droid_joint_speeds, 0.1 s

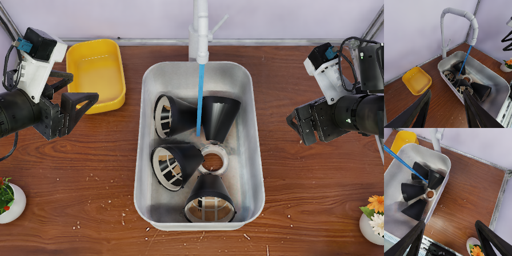R joints 11 78 98 -74 -7 -11, 305 -221 329, 51 24 -83, 42 -91 -1, 90. L joints -4 68 91 -56 31 18, 303 195 405, 67 -56 -49, -64 -77 1, 59. Camera 5 9 853, 45 -1 -89, 0 -100 1

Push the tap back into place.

done
